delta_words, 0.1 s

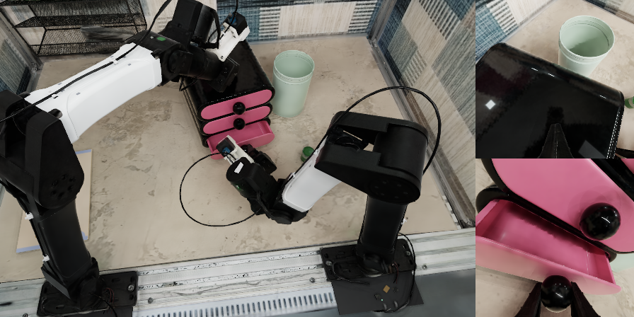R 19 677 420, -18 37 91, 76 -54 37, 30. L -14 513 537, 51 69 52, 70 2 -71, 0. Camera 714, 0 86 51, 100 0 0

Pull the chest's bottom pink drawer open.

R right 21 near 53 tipnear 1 close 30 L left 7 down 25 near 11 tipnear 5 tipleft 3
